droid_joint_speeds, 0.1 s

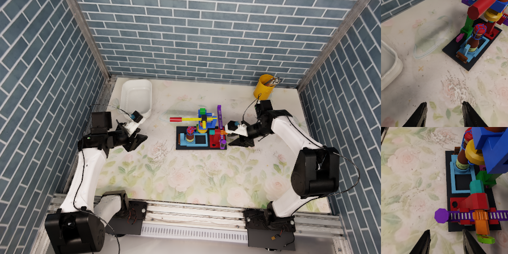R joints 10 99 71 -56 -44 -82, 303 -134 132, -4 70 -71, 100 7 1, 40. L joints 9 59 46 -42 36 40, 270 251 183, 55 -50 -67, -68 -74 0, 45. Camera -107 35 911, 51 2 -86, 7 -100 2

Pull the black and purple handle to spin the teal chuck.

[0.08, 0.03, -0.09, 0.17, 0.01, 0.14, 0.56, 0.00, 0.00, 0.00, 0.00, 0.00, 0.00, 0.50]
